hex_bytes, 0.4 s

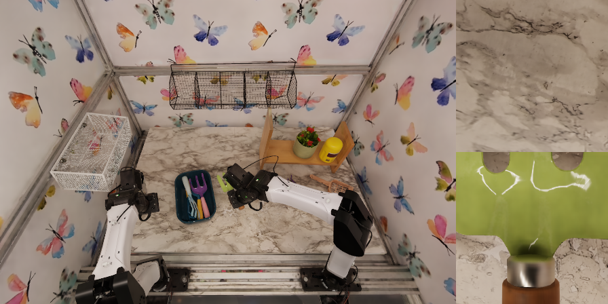R 32 765 369, -23 93 30, 90 8 43, 22. L -313 757 334, -14 93 35, 97 5 25, 59. Camera 894, 0 79 62, 100 1 0

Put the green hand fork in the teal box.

96130F95F84683995AFFF7FF8058007F880380759F
